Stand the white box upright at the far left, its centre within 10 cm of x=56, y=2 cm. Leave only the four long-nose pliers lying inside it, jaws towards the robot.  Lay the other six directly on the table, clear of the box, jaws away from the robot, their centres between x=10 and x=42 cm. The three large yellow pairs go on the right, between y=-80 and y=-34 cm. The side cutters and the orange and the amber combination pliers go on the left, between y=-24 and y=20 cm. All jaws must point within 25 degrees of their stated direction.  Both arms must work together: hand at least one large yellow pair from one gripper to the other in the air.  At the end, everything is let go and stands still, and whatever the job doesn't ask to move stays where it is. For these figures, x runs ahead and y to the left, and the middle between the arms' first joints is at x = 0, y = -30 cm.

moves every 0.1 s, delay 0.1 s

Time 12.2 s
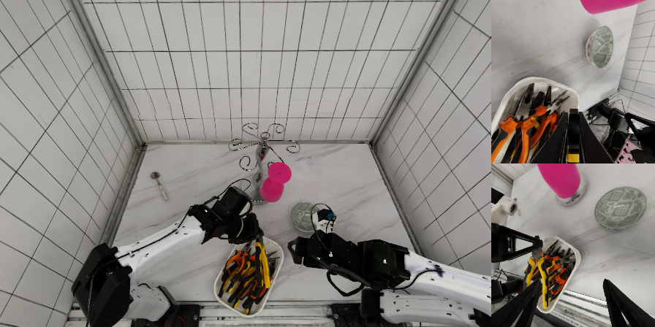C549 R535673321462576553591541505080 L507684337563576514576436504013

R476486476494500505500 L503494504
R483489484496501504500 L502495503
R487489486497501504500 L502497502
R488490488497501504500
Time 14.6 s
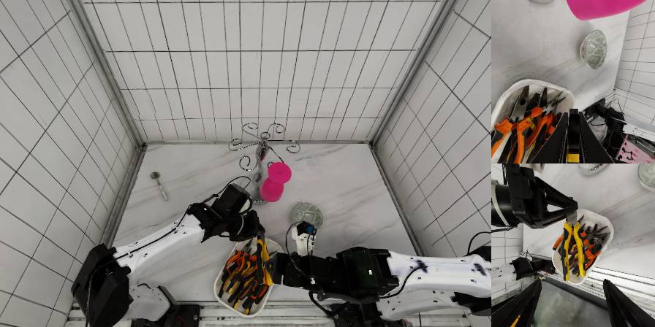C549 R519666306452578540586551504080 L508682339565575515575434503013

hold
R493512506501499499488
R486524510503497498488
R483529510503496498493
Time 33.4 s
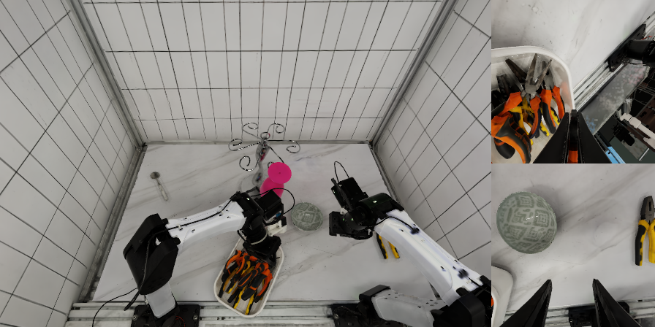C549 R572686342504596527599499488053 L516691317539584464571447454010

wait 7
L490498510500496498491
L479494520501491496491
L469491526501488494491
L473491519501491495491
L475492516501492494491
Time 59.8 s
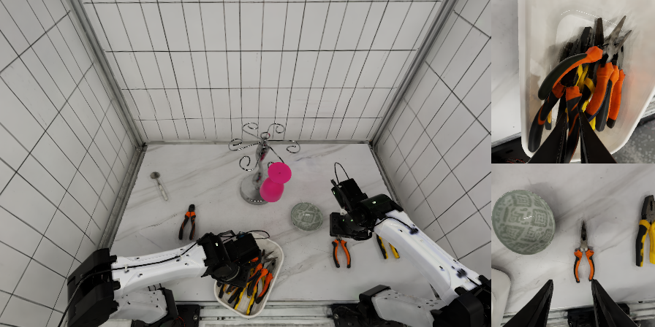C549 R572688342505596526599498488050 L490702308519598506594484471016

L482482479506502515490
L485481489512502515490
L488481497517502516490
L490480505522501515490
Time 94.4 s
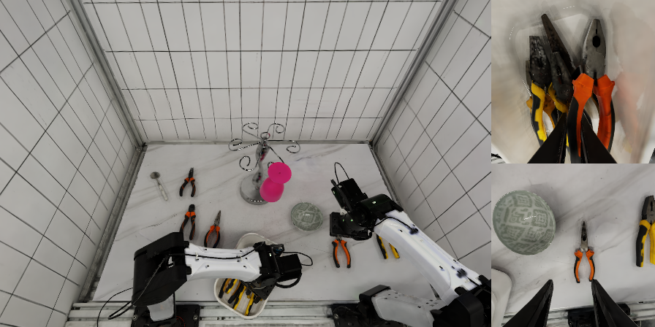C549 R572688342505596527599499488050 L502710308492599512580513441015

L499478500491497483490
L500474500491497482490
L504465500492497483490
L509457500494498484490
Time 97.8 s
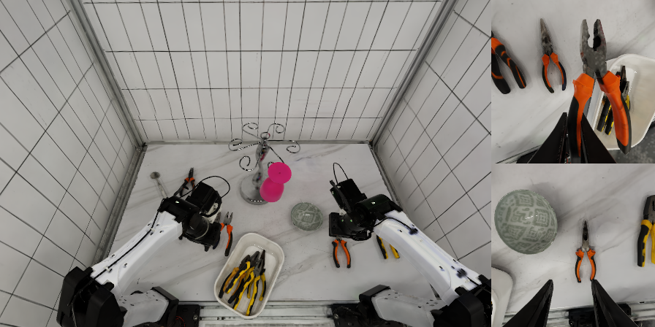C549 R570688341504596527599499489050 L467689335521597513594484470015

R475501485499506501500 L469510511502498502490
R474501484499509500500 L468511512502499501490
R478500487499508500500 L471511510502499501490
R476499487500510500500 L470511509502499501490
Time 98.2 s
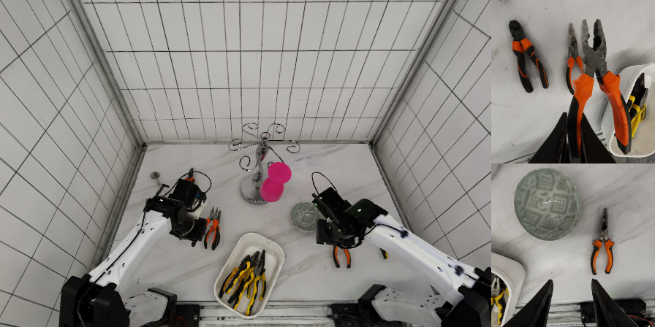C549 R559689335502597525600501491050 L455691340518597517596486476015

R473497487501511501500 L470512509502499500490
R474496488501509501500 L473511507
R473497488501509501500 L472512507502499500490
R471497487501510501500 L474513507501500500490
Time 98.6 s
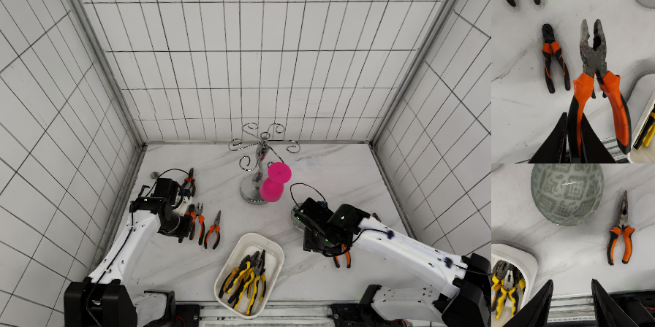C549 R550689330501597524599502486050 L444692344516596522598488481015

R469497486501509501500 L473515506500500499490
R468498485501510501500 L472516507500499499490
R468498485501511501500 L472516507501499498490
R465498484501510501500 L471516508501499498490
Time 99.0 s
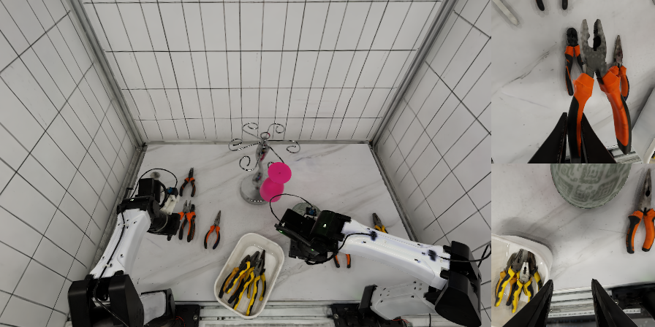C549 R538690324500597523598504483050 L433693346513596525598490486015

R477498490501509501500 L482514505
R477498490501509500500 L482515506501501498490
R474498489501509501500 L478516508502500498490
R465498484501508501500 L469519510502497497490
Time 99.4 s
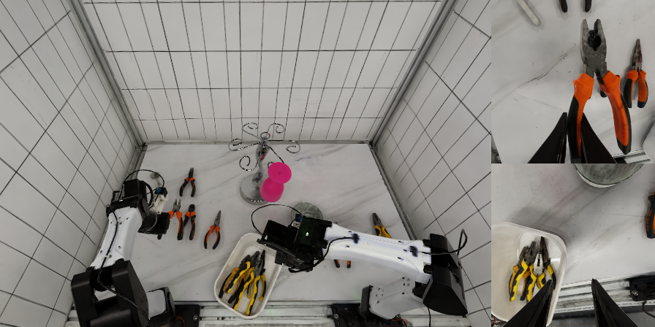C549 R528690319500598522597505477050 L424696348512595528599491489015

R476499489501507500500 L478517507501498498490
R477499489501507500500 L486521507502500497490
R474499488501508500500 L491525507502502497490
R468499485500507500500 L490532506501501496490
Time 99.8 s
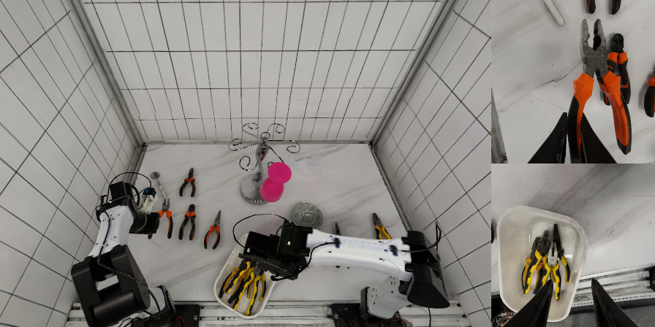C549 R518690314499598522596507473050 L414700351510595530599492493015

R476500488500506499500 L492529503500501497490
R483500491500506499500 L499526502501501497490
R488500491500505498500 L504523502501502497490
R487500491500505498500 L506524501500501496490
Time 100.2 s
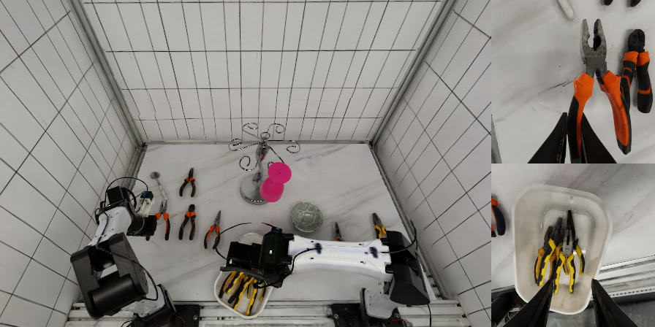C549 R508690310497598521595509469050 L411706352509595531600492494015

R489501492500504498500 L507524499499501496490
R492501493500504498500 L507521499500501496490
R495500495500503498500 L507518498500501496490
R495500495500502497500 L507517498499501496490
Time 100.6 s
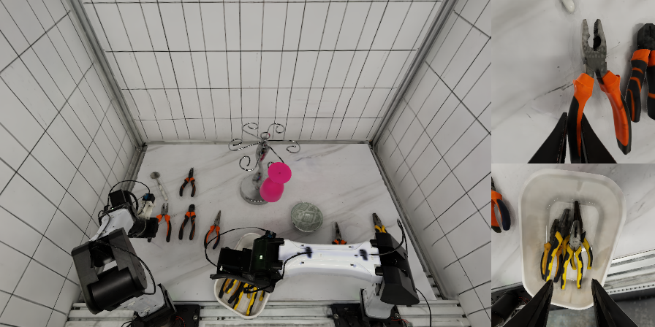C549 R503690307497598521594510467050 L410711352509594531599492493015

R496501496500502497500 L507517497499501496490
R496502495500502497500 L507517497499500496490
R497502495500502497500 L508518496499500496490
R499501496500502497500 L508515496498500496490
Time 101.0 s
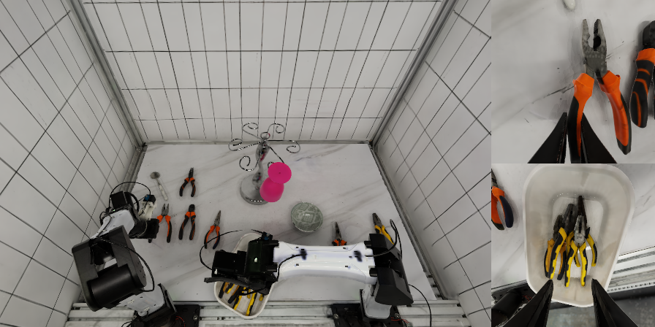C549 R500690306497598521593511465050 L410713353509594532599493493015

R501501498500501497500 L508513496498500496490
R504501499500501497500 L507511496498500496490
R504501499500501497500 L508510495498500496490
R504501499500501497500 L508510495498500495490
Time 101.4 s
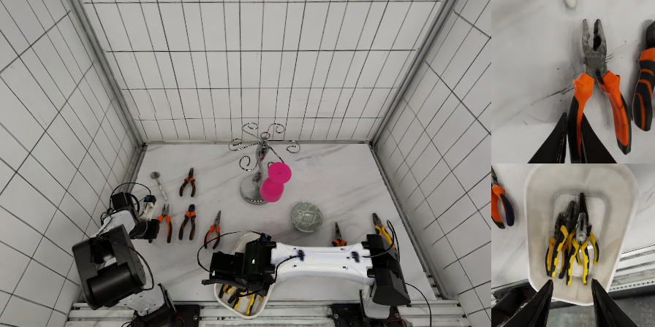C549 R499690305496598521593511465050 L410714353509594533599493493015

R504501499500501497500 L508510494498500495490
R503501500 L508509495498500496490
R502501500 L505506496499500497490
L503502499
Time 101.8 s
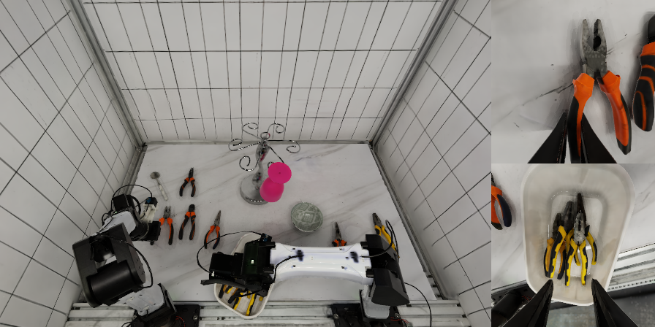C549 R500691305498598521593509464050 L412716351512594531599490493015

hold
hold
hold
hold
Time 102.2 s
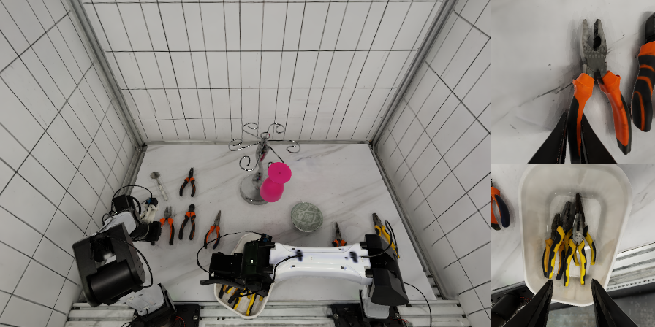C549 R500691305499598521593508464050 L412716352513594531599489492015

hold
R502513504500501500500 L500500500499500500514
R505526508500503500500 L500500500499500500514
R506535510500504500500 L500500500499500500512
R504536511500504501500 L499501498
R498529512500503504500 L498486495
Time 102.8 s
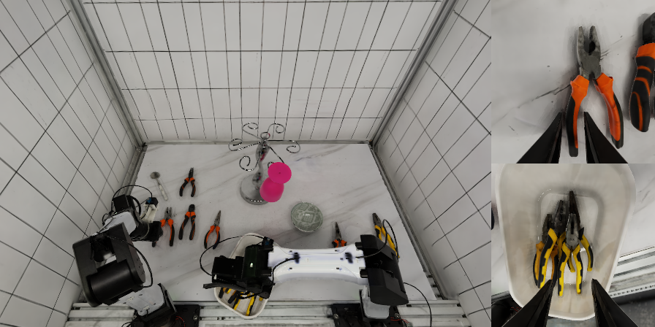C549 R503698305502598520593506463050 L413716352514594532599488492027

R496526511500502504500 L497472491
R496520509500501503500 L497466490
R497519508 L498459488
R498518507 L502459484
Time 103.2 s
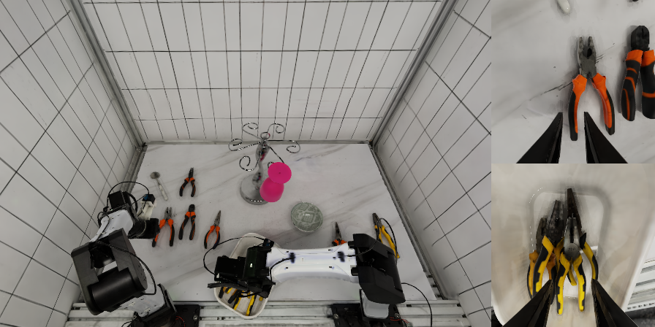C549 R502704308501598520592508461050 L411709352512594533599489493027

R500518507 L504463482497501499500
R501518507 L514464486496503501506
R501519507 L523466490494505502506
R501518506 L525472493493505503500
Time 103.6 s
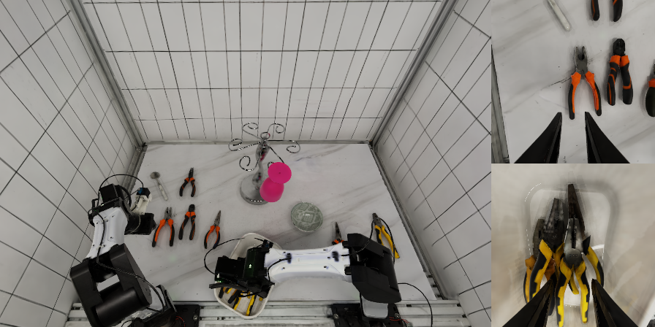C549 R502708309500598521591508460050 L413697350512593534599490493031

R501513505 L527480497492504505506
R501509504 L525490497492502506506
R502506504 L523494498492501506500
R503505504 L516495500494499506507
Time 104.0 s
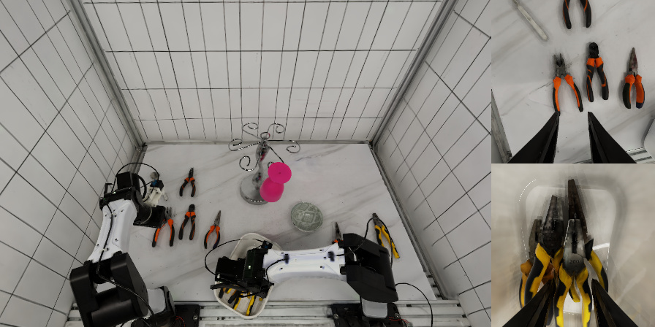C549 R501711309500598521591509460050 L423690352513595529598492484038

R504505504 L510496501495498506507
R504505504 L508498501495499506500
R503504503 L505499500495499506500
R501502501 L504499500496499505500
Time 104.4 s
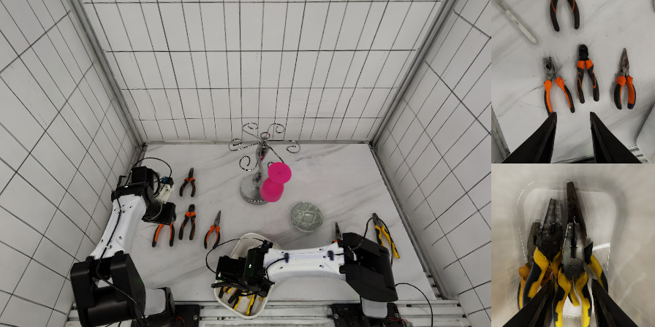C549 R502712310500598521591508460050 L429689354511596525598494482044

L502498500497499505500
L502498500497499505500
L503498500497500505500
L502498500497500505500
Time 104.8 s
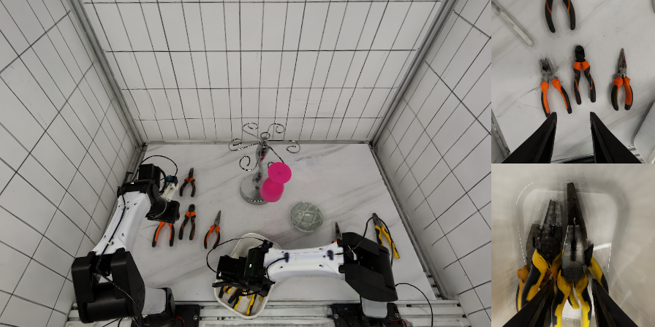C549 R502712310500598521592508461050 L432689355509597524598495482044

L499498499498499504500
L496498498498499504500
L495499497498499504500
L495499497498499504500
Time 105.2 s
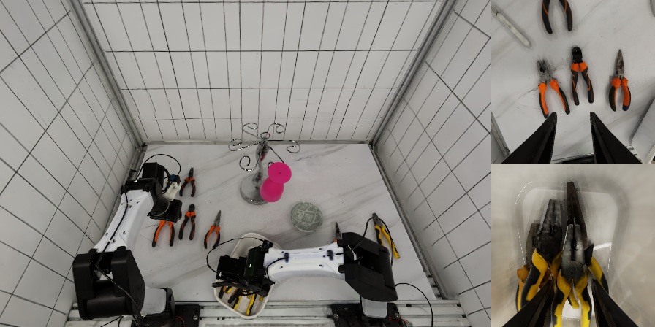C549 R502713310500598520592508461050 L433689356509597523598495482044

L496499497499499504500
L496499498499500504500
L497499498499500503500
L497498499
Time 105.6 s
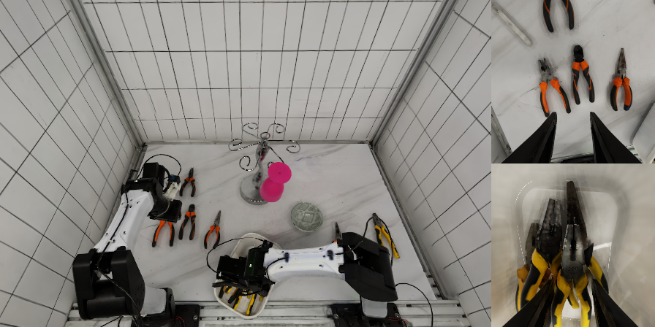C549 R502713310500598520592508461050 L433689355507597522598497482044

L498499499
hold
hold
hold
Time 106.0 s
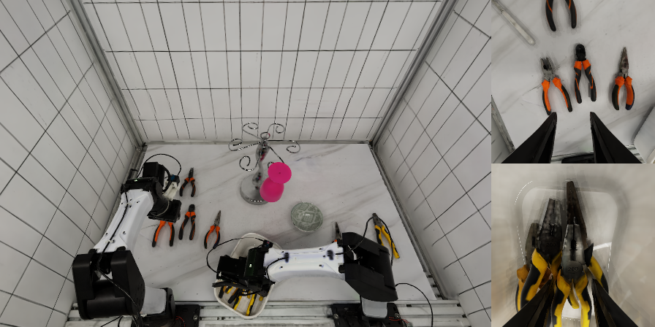C549 R502713310500598520592508461050 L432689355506597522598498483044

hold
R500499500500500500460
R500499500500500500460
R500500500500500500461
R500500500500500500461
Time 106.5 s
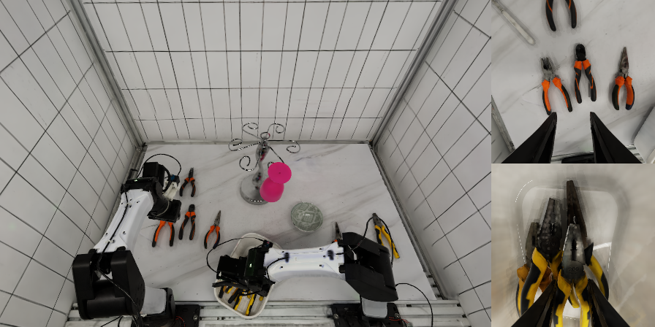C549 R502712310499598520592508461040 L432689355506597522598498483044

R501500500500500500461
R501494503499502501490
R502489505498503503490
R503480507498504504490
R504472508498504505490
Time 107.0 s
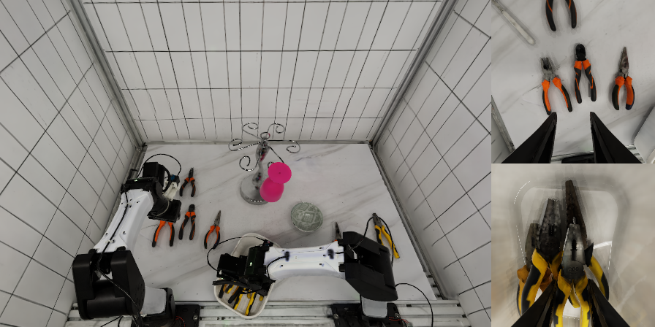C549 R502712311499598518591508459040 L432689355506597522598498483044

R502458506499503505490
R497447502499501505490
R493440499499500505490
R492437498499499505490
